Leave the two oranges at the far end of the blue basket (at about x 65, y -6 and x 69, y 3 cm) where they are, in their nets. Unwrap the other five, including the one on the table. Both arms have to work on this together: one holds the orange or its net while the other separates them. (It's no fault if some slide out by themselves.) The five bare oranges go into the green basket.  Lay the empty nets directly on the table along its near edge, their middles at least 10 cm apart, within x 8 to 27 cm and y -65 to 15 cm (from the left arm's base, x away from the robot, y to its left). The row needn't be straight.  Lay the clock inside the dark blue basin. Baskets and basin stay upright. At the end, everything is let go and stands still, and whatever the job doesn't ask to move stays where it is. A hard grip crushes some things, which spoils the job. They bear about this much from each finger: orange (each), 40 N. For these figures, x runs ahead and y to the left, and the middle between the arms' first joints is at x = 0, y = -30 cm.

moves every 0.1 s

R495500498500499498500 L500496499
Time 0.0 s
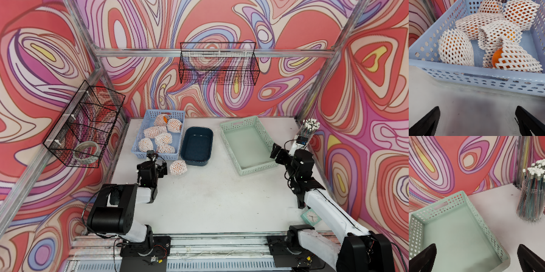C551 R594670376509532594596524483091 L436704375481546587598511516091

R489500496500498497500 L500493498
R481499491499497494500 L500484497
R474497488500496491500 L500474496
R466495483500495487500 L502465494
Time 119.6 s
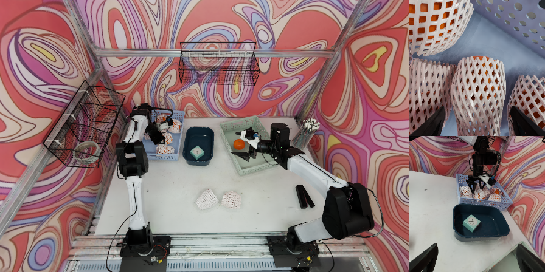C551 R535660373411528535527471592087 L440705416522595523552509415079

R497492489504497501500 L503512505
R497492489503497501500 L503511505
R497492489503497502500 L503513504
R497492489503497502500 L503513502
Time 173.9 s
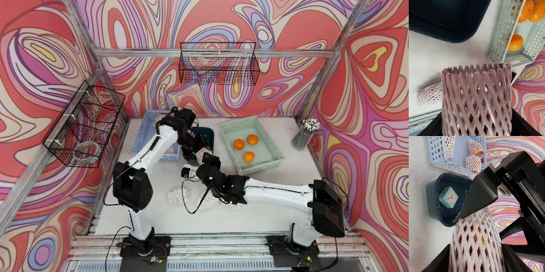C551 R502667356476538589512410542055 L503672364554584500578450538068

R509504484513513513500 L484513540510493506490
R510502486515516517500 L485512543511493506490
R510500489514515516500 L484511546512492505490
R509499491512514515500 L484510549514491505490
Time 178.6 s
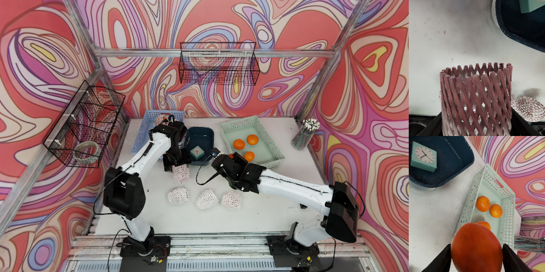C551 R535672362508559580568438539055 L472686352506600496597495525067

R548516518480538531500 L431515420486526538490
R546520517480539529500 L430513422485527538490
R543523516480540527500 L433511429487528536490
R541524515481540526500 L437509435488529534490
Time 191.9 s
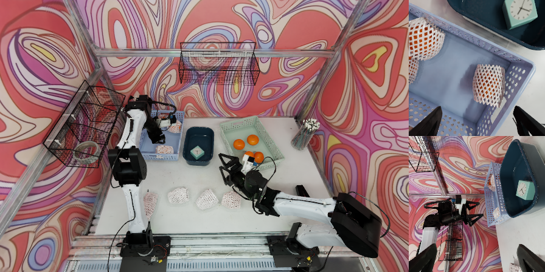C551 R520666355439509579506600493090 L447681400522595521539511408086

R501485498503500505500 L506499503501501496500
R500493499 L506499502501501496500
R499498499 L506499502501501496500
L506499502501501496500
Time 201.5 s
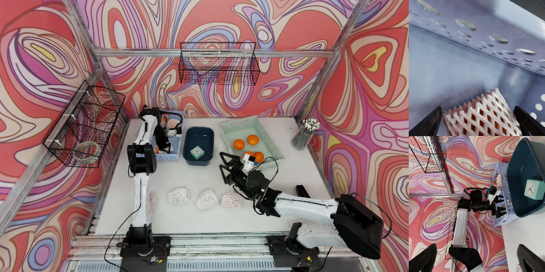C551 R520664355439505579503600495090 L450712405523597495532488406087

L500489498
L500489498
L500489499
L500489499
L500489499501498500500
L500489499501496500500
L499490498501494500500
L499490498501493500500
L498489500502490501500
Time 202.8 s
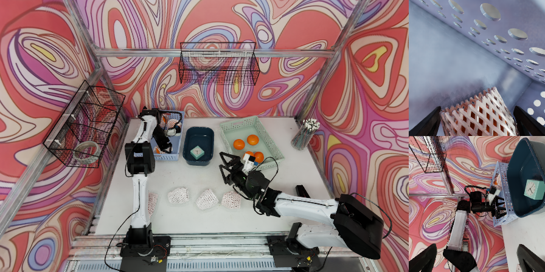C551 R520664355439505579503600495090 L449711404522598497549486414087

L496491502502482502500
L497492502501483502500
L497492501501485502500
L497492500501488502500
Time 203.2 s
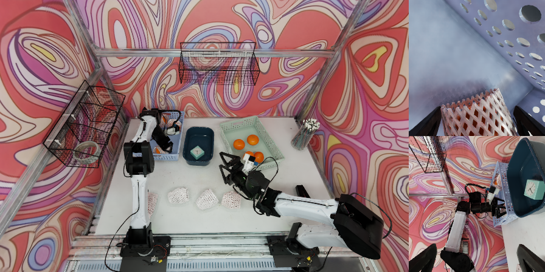C551 R520664355439505579503600495090 L448711404520598499562487423087

L497492500501490502500
L498491500502492501500
L498491500502493501500
L499491501502495501500
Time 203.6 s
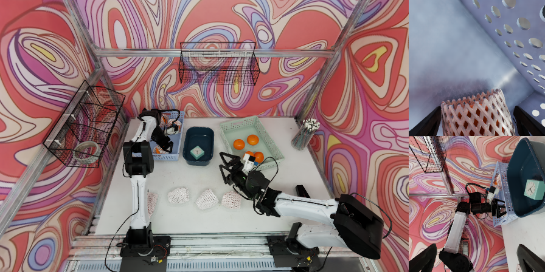C551 R520664355439505579503600495090 L448711404519598500568487428087

L499491501502497501500
L499491501
L499491501
L499492501
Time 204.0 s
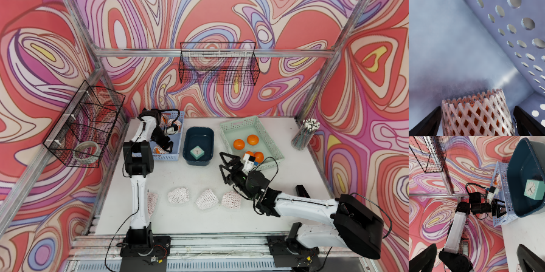C551 R520664355439505579503600495090 L448711404519598500569487429087

L499491501
L499491501
L499491501
L499491501
L499491501
L500492501
L500494500
hold
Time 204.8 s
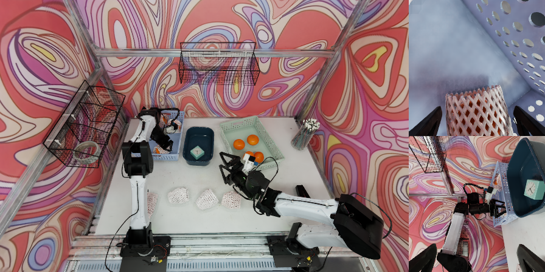C551 R520664355439505579503600495090 L448709404518598502569489429087

hold
L500503500
L500502500
hold
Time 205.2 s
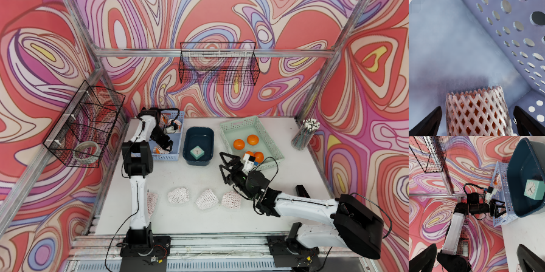C551 R520664355439505579503600495090 L448709404518598502569489429087

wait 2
L500502500500499500500
L500503500500498500500
L499506500500495500500
L499507501500493500500
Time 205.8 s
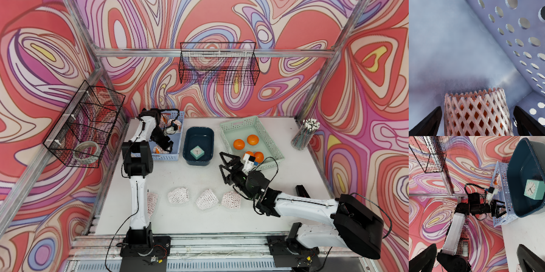C551 R520664355439505579503600495090 L448711403518598502571488431087

L499505501501494500500
L499505503501494500500
L499504503502493500500
L499503504502494500500
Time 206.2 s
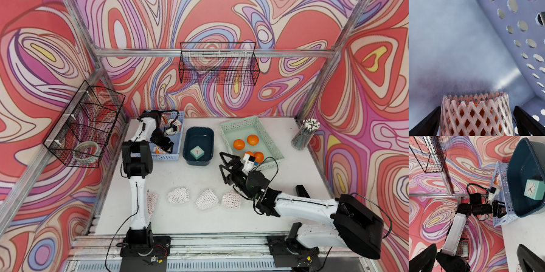C551 R520664355439505579503600495090 L448713402518598502575488435087

L499503504502495500500
L499501505502497500500
L499500504
L499499503
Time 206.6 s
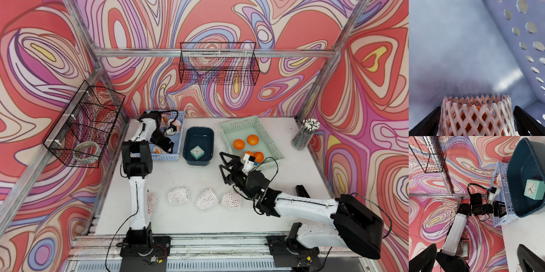C551 R520664355439505579503600495090 L447713403518598503577488438087

L499499503
L499499503
L499499503
L499499503
L499499502
L499499503
L499499502
L499499502
L499499502
L499499502
L499499502
L499499502
L499499502
L499499502
L499499502
L499499502
L499499502
L499499502
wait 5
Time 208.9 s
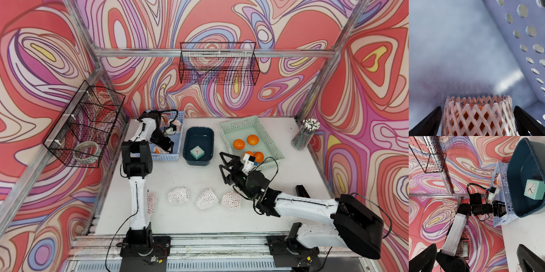C551 R520664355439505579503600495090 L447713404518598505577489438087

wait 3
L500501499500500500494
L500501499500500500494
L500501499500500500488
L500501498499500500488
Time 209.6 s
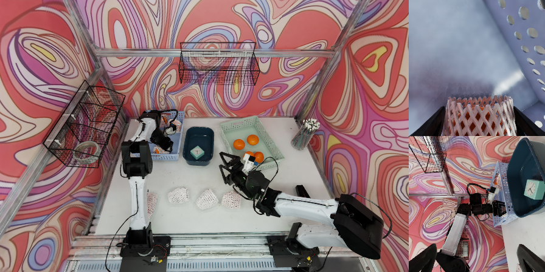C551 R520664355439505579503600495090 L447713404518598505577489438076

L500501498499500500488
L500501498499500500488
L500501498499500500488
L500501498499500500488
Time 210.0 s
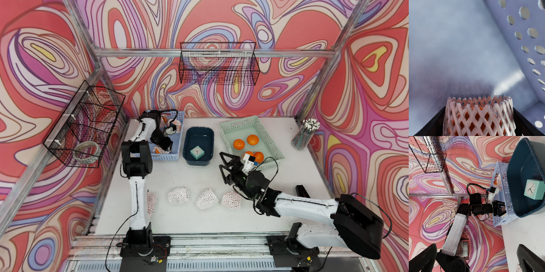C551 R520664355439505579503600495090 L447713404518598505578489438072

L501501498499500500494
L500501498499500500494
L500501498499500500494
L500501498499500500504
L501501498
L501501498
L501501498
L500501498
L500501498
L501501498
L500501498
L500501498
L500501498
L500501498
L500501498
L501501498
L500501498
L500501498
L500501498
L500501498
L500501498
L500501498
L501501498
L500501498
L500501498
L501501498
L500501498
R501499501499500499500 L501497499499500500490
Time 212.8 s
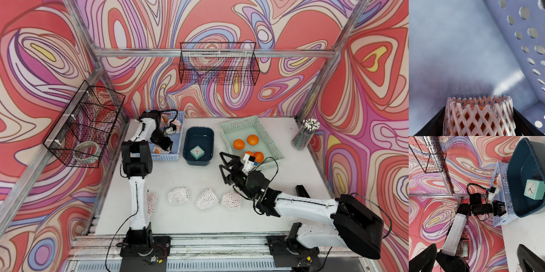C551 R520664355439505579503600495090 L447713404518598505578489438072

R502498501498499499500 L502493500
R504496503496497498500 L505483503501500500490
R506490504494496498500 L508476506502499500490
R507484505493494498500 L515462510507498499490
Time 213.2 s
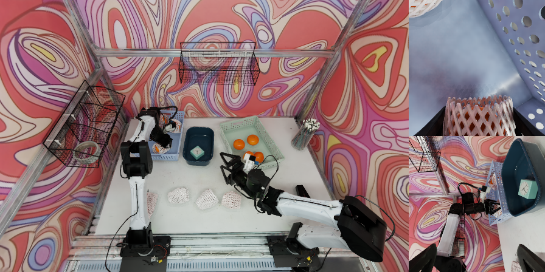C551 R521664356437511577506599491090 L447707406517598509578492438072

R507482505491492497500 L520449512513497499490
R505488503490492496500 L531444508513494498490
R504494501490492496500 L539435505515491498490
R502499498491493496500 L540443501514481497490
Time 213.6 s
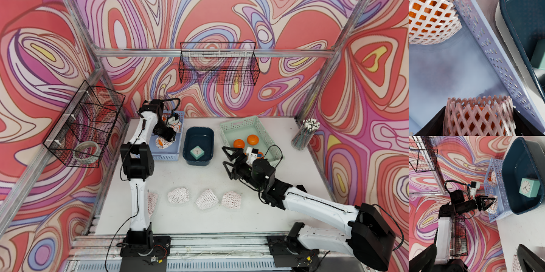C551 R523660358434518573510598485090 L455692408517597520582497443072

R503499498492494497500 L536456497513473496490
R502496498495496499500 L530472495514469493490
R502492499498498501500 L526481498516468491490
R502490500 L527482502520467487490
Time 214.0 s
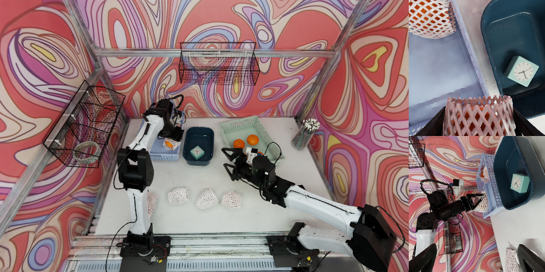C551 R523662357432524569514597480090 L464686400514594531594498466072

R502489501 L530477507525466484490
R502488501 L536472508529465478490
R502488501 L539467508531463473490
R503488502 L541464509532463466490
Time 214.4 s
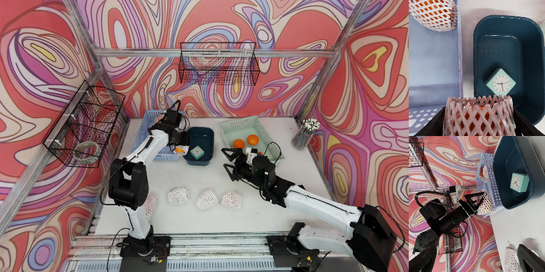C551 R523662357431524568514597480090 L474684394515585551599485496072

R503488502 L542461509532463461490
R503488502 L541460509530464456490
R503488502 L540458508529466452490
R503488502 L539456507527469448490
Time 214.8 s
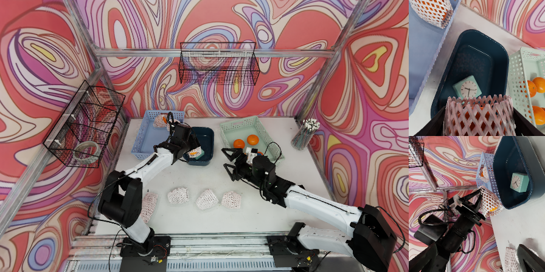C551 R523662357431524568514597480090 L486682390521567571585452521072

R502488501 L538455505526472445490
R501491501 L536453504524476444490
R500495500 L535452502523479444490
L530451502521483447490
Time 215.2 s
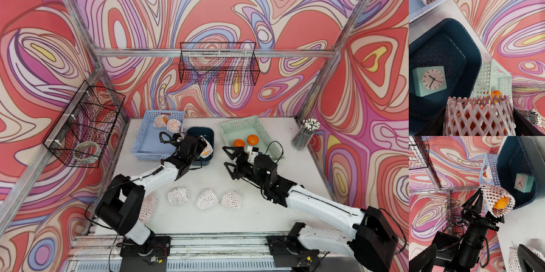C551 R523659357431522569512597480090 L497679387528546584550418528072

L526451501519485450490
L519455502516489458490
L515461502514491465490
L511470502511494472490
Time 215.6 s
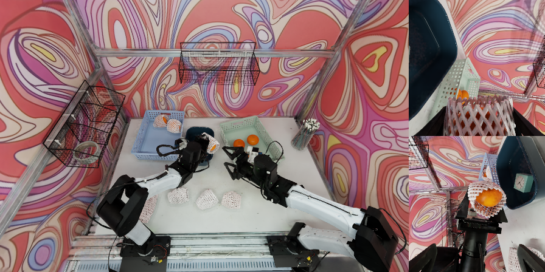C551 R523659357431522569512597480090 L503671386531527591516404523072

L510477500510495476490
L507484501508497483490
L506489501507498489490
L504490502506499492490
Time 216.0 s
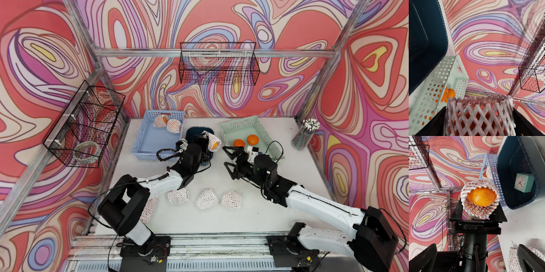C551 R523659357431522569512597480090 L504668386532520593502402520072

L504491502505499494490
L504493501505499495490
L504494501505499496490
L504494501505499496490
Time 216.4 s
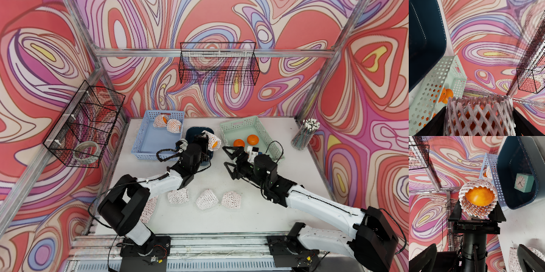C551 R523659357431522569512597480090 L504668386531519593501402520072

L504494501505500497490
L505494501505500497490
L505494501505500497490
L505494500505500497490
L505494500505500497490
L505494501505500497490
L505494501505500497490
L505494501505500497490
L505494501505500497490
L504494501505500497490
L504494500504500497490
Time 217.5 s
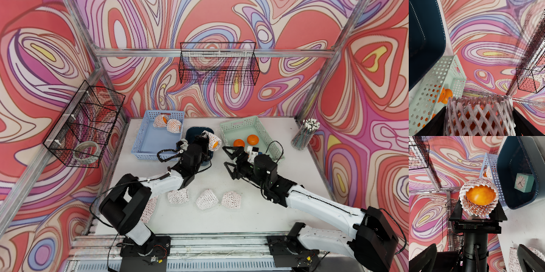C551 R523659357431522569512597480090 L505668386531519593500402519071

L502493500504500497490
L501492500504500497490
L501492500504500497490
L501493500503500498490
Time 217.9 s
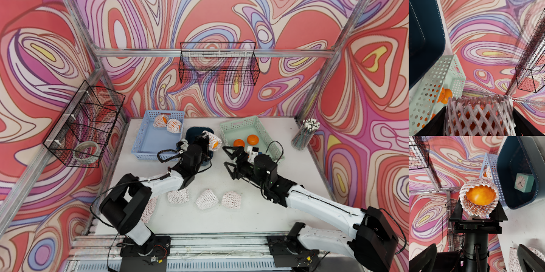C551 R523659357431522569512597480090 L505668386531518593500402519071

L501493501503500498490
L501493501503500498490
L501493501503500498490
L502493501503500498490
L501493501503500498490
L501493501503500498490
L501494500503500498490
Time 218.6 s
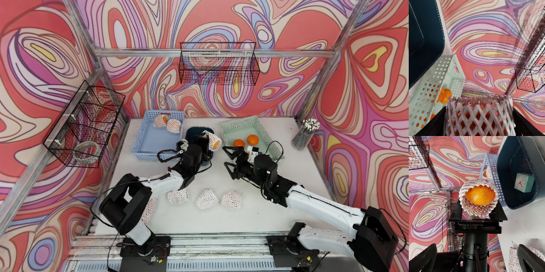C551 R523659357431522569512597480090 L505668386532517593500402518071

L501494500503500498490
L501494500503500498490
L501495500
L501496500
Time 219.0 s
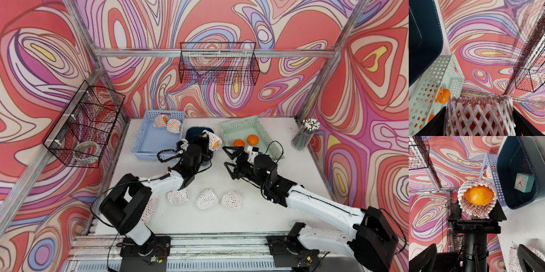C551 R523659357431522569512597480090 L505667386532516593499402518071

L501496500
L501497500
L501497500
L501497500
R499500504499499499500 L501497500
R497500507 L501497500
R494501517497497496500 L501497500
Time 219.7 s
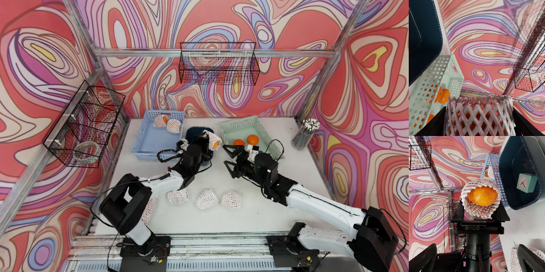C551 R523657358431521569511597481090 L505667386532516593499402517071

R490507524494495494500 L501497500
R486513531492494491500 L501497500
R484517530492492490500 L501498500
R482521526494493492500
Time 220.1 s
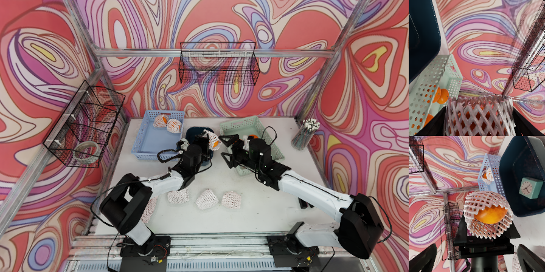C551 R519656369430528565516596476090 L505667386532515594498401516071

R483523522495495494500
R485523517497496496500
R490517511498497497500
R493512511
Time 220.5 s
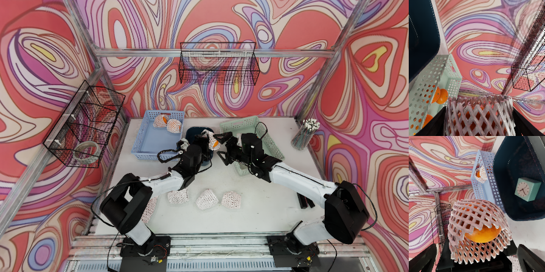C551 R515661374429534562520594472090 L505666386532514594497401516071

R493507512
R492508513
R492509513
R493508511
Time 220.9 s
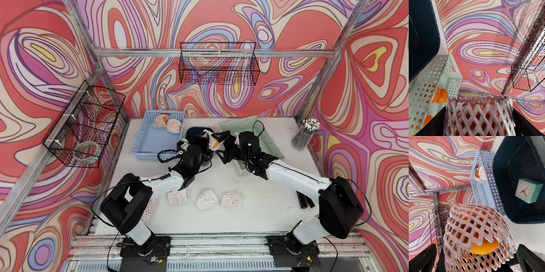C551 R513663377429535561521594471090 L505666386532514594497401516071

R495506510
R495505510
R494505511
R494505510
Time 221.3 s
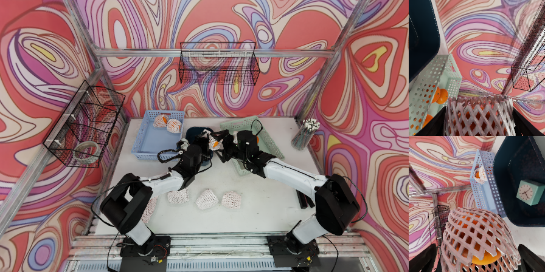C551 R512663378429534561521594471090 L505666386532514594497401516071

R496505508
R498505505
R498504505
R498505505
R498505505
R498505505
R498505505
R498505505
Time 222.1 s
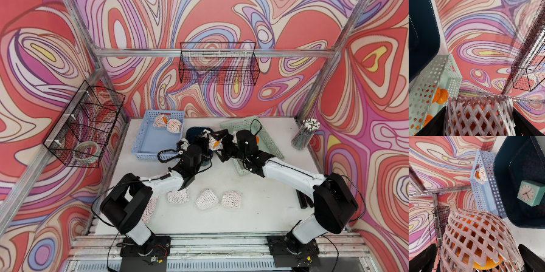C551 R512664379428534561521594472090 L505666386532514594498401516071

R498505505
R499504504
R500501502
hold
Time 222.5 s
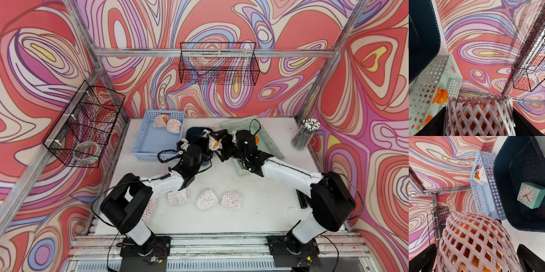C551 R511665380428534561521594473090 L505667386532514594498401516071

hold
R500501500500500500495
R500501500500500500495
R500501500500500500489
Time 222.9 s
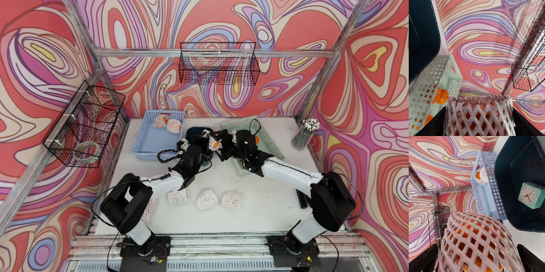C551 R511664380428533561521594473087 L505667386532514594498401516071

R500502500500500499489
R500502500500500499489
R500502500500500499489
R500500499500500500489 L501502499
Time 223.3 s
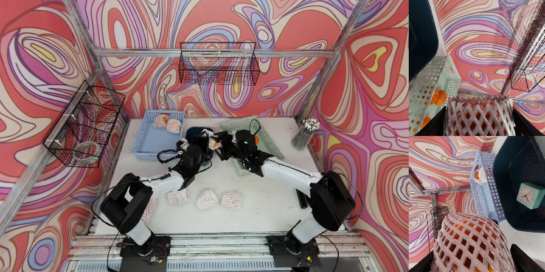C551 R511665380429534561522594473072 L505666386531513594497401515071

R500499499500500500489 L501503499
R500498500501500500489 L501503499
R500499499500501500489 L502502499499501503490
R500500499499501500489 L502503499499502504490
